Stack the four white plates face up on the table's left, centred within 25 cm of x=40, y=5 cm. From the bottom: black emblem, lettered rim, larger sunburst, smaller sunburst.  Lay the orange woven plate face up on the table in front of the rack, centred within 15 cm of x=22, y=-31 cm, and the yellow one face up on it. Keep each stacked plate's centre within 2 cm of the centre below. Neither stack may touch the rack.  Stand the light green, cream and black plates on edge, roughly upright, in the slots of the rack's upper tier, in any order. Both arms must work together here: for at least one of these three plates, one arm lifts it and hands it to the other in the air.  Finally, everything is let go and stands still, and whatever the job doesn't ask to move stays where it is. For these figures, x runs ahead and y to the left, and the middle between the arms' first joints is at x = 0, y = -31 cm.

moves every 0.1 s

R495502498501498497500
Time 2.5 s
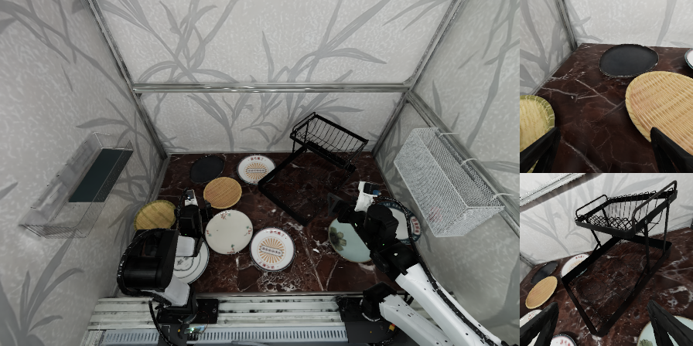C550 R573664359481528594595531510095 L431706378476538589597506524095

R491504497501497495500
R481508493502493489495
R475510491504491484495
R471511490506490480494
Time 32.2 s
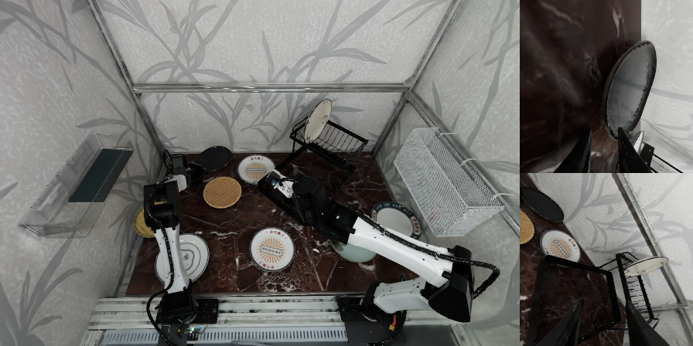C550 R528644369483529594551421533047 L432720434528562574525421557026

L501505516
L502501515498498499500
L503501510498498498500
L505502508497499498500
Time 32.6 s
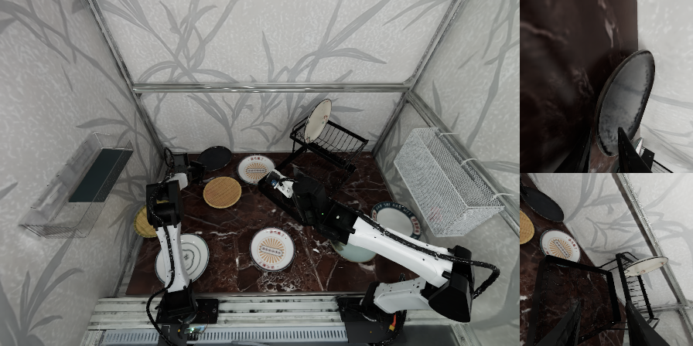C550 R528644369483529594551421533047 L431721438527561574525421556026

L505503508497499498500
L505503510497499498500
L504502506497498498500
L504502504498499498500
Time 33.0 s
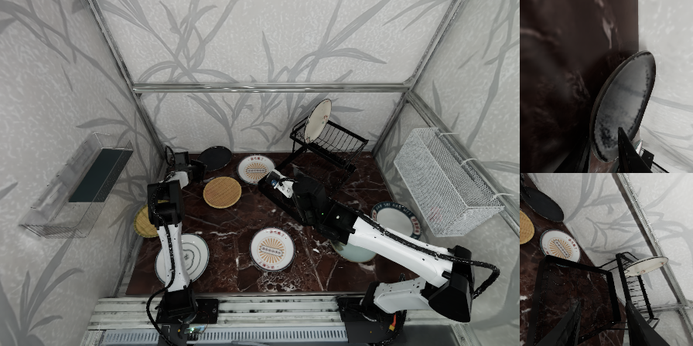C550 R528644369483529594551421533047 L432721439527562574524422557026

L503503502499499498474
L502503500499499498474
L504498503501500498491
L505498503502501500492
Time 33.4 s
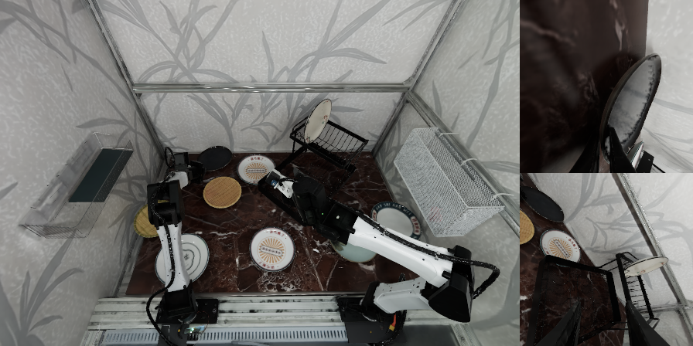C550 R528644369483529594551421533047 L431722439527564572522423560009

L505498503502501500492
L505498503502501500492
L505498503
L505498503
L505498503
L505498503
L505498503
L505498503
L505498503
L505498503
L505492503504501499492
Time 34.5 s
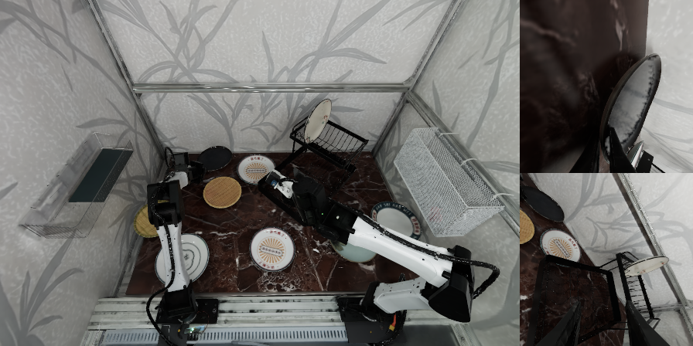C550 R528645369483529594551421534047 L431722439527563573522423560009

L505486503507501499492
L504471504512502498492
L504455505517502498492
L503445505519503498493
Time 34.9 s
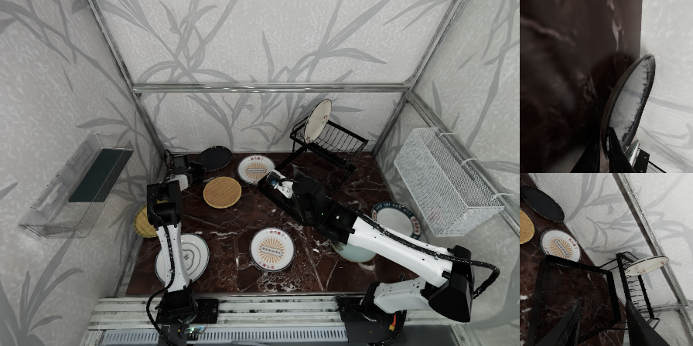C550 R528645369483529594551421534047 L431721439527557577520418554007

R498500499500498499500 L503433505519504499493
R496500499500497498500 L503424505519505499494
R496500499500497498500 L504427508518505500495
R496500499500498498500 L503429510518504500495
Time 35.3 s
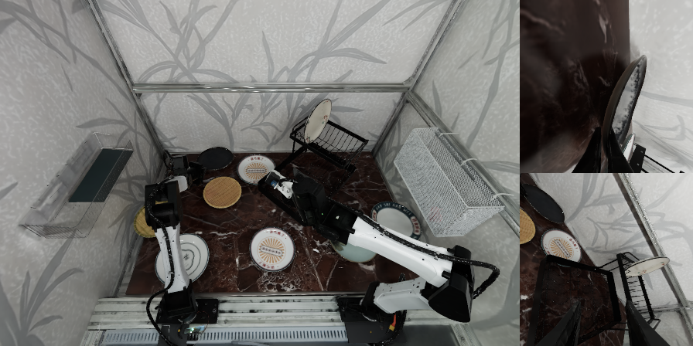C550 R528645369482529594551421534047 L432718437528555578520417552006

R495500498500497497500 L502419511521505500495
R496499499500497497500 L501421511521505500495
R497498499500497497500 L501419513521505500495
R498498499500498498500 L501420514521504501495
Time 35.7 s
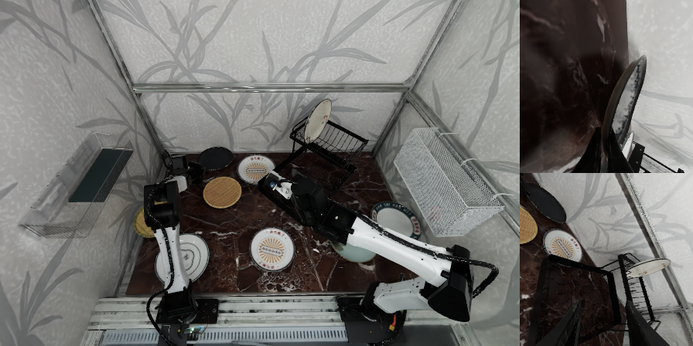C550 R527645368482529594550420535047 L432717436529555578520417551006

R498498500 L502423514521504501495
R498498500 L502426514520504501495
R498498499 L502427514520504500495
R498497499 L502425513521504501495
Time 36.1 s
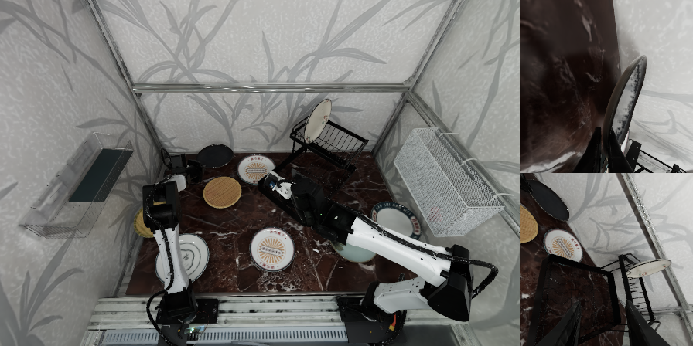C550 R527646368481530594549420535047 L432712436530552580520415548006

R494498498500496495500 L503421506521505501495
R489499496500493492500 L503423498519506502495
R485499495501491490500 L504429490516506502495
R487498496501492492500 L504446489512505502495
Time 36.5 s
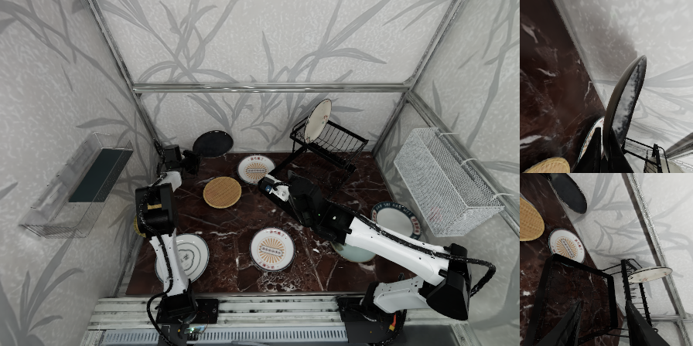C550 R524646368478531593542417538047 L433694436534542585522409536006

R487498496501492491505 L510458483509506502495
R486497496501491491505 L515468476505508502495
R484498495500490490500 L519472470503509502495
R487498495500492491500 L517474475503508502495
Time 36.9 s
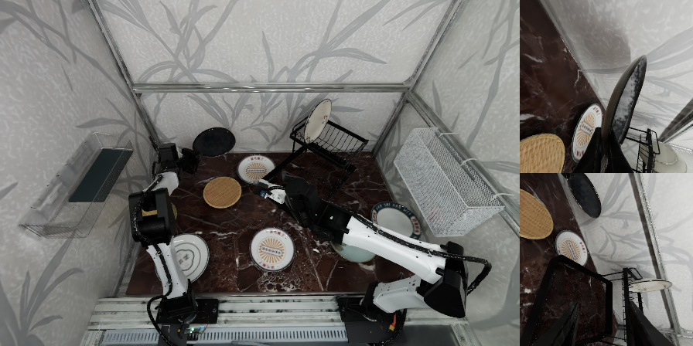C550 R520647366473532591531414540052 L436684429539538584525408530006

R486499495500491490500 L519473474503509502495
R485500494500490489500 L522474471503510502495
R483501494500489488500 L525478467501511502495
R482501493500489487505 L526478464500512502495
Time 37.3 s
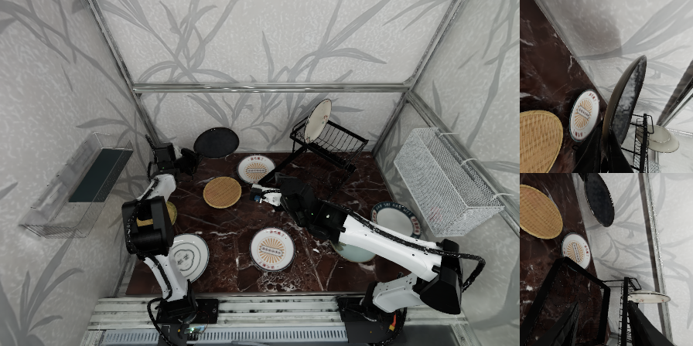C550 R515647365467535588518411543052 L440676420544537582529408526006

R482502493500489487505 L527478464500512501495
R482502493501489487500 L528480464499512501495
R483502493501488487500 L530482463498513501495
R483502493500488486500 L531484462498513501495
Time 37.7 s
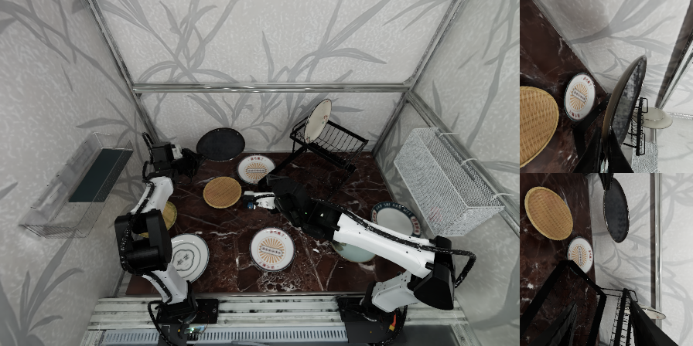C550 R508648363462539584502410543056 L446667409551537578533408522006

R482501493500488486500 L530487461497513501495
R482502493500488486505 L530488461496513500495
R483505494500489486505 L529488461496513500495
R485506495500489487500 L528491463495513500495
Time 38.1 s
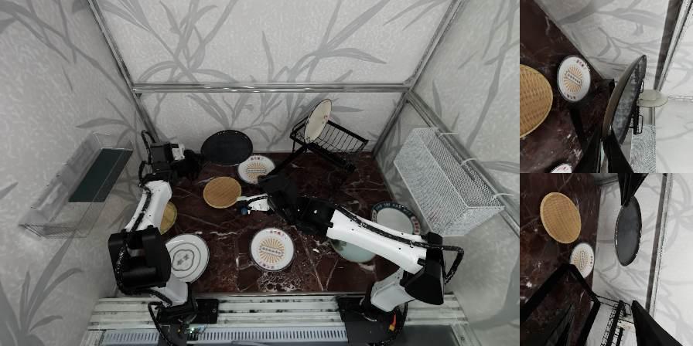C550 R501649361457544579484411542061 L455658397559538571538409518006

R490505496500492490500 L522497472495510500495
R491506502500495493500 L519508475491508500495
R491507508500497496500 L515516478489506500495
R490508512500498497500 L513519479487505500495
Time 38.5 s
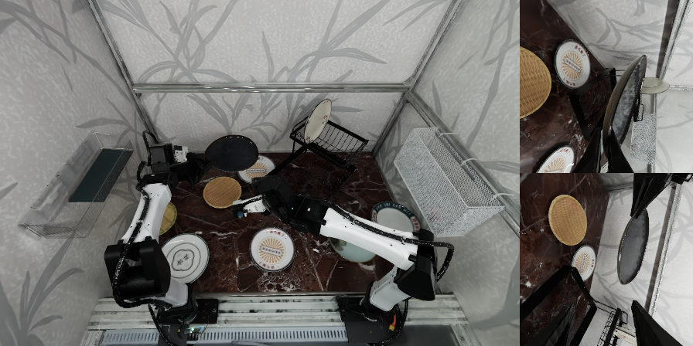C550 R497652362456548576475412541061 L459657390562542566540410519006

R491507512 L512517480488505499495
R493501512 L511516482489504499495
R495496512 L510514485490504499495
R496493512502500503500 L510513486491503499495
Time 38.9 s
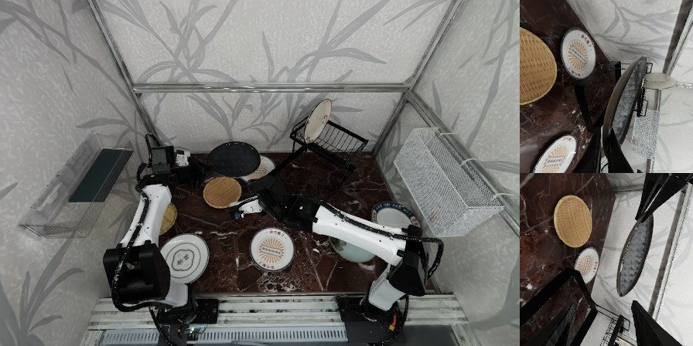C550 R495656363456550575471414541061 L460659385564547562541412525006

R496494512502500502500 L509513487491503500495
R496495511 L509512489492503500495
R497494509 L507512490492503500495
R499493507 L507512491493502500495
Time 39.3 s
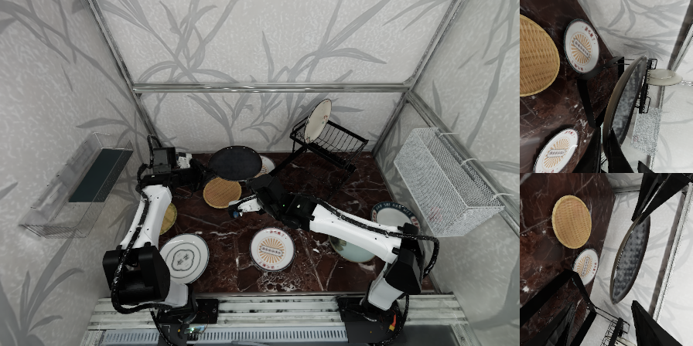C550 R494657365456550574471414541061 L462661382564549558542413527006

R500491506501501503500 L506510493494502499495
R500491506501501503500 L505509495495501499495
R501491506501501503500 L505509496495501499495
R501494505 L505510496495502499495
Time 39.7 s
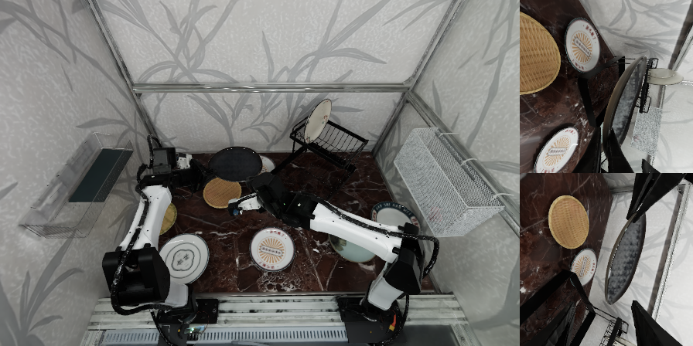C550 R494655366456549575472413541061 L462660382564550558542413528006

R500497503 L505510496495502499495
L505510496495502499495
L505509497495501499495
L503508498496501499495
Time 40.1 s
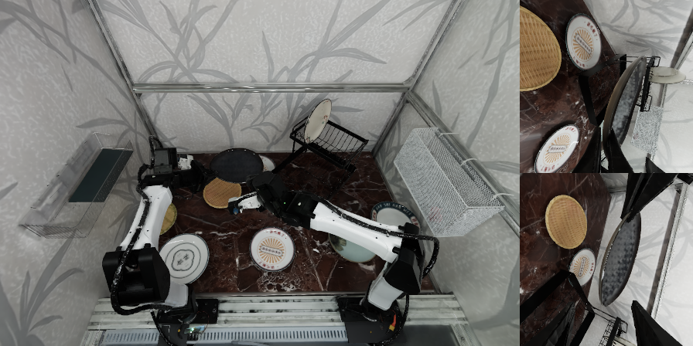C550 R494654366455548575473413540061 L463661381565551557542414529006

L502507500497501499495
L500506501
L500505501
L500504502
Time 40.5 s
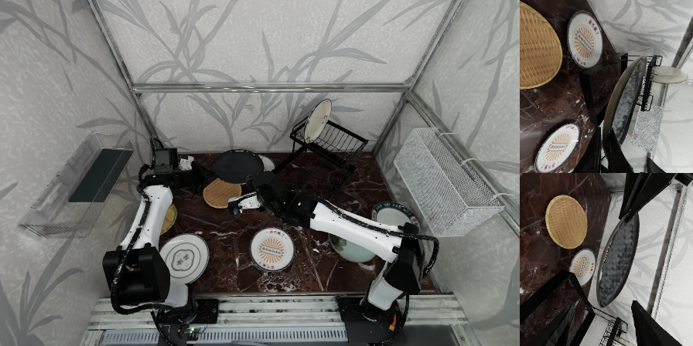C550 R494654367455548575473413540061 L463662381565552556542414530006

L500503501
hold
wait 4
R499503503
R497506507501500502500
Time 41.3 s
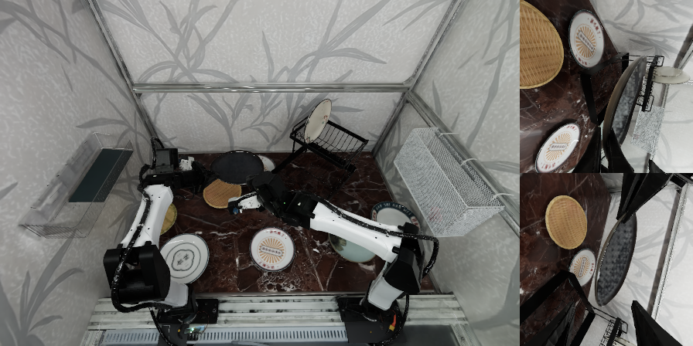C550 R493655367455548575474412540061 L463663381565552555542415531006

R494513514501500503491
R493517518501500504491
R493522518501500503495
R496520510
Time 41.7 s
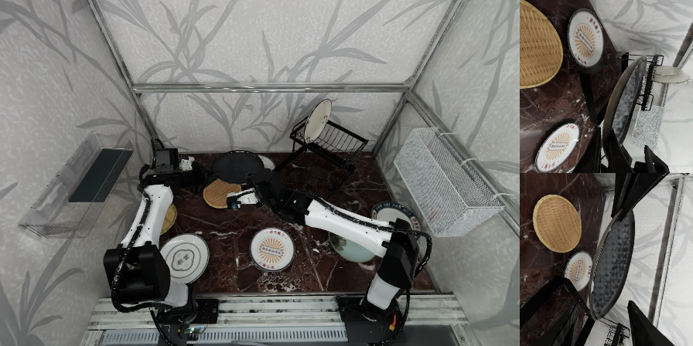C550 R491657373454545577478411539052 L463663381566552555542414531006

R496517507500499501492
R496514506500499502492
R497515508
R498518507500499500500
